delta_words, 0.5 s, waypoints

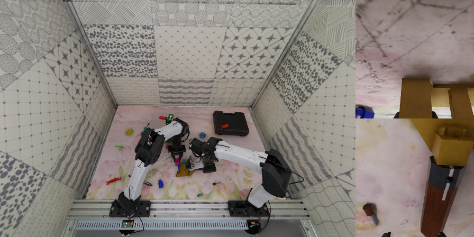R 177 801 300, 11 99 0, -11 1 99, 37. L 9 847 365, 2 87 -50, 100 1 6, 24. Camera 888, 1 77 64, 100 -2 0

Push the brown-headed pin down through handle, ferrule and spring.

R right 19 up 10 near 54 tipaway 3 ccw 4 tipright 14 close 4 L close 24
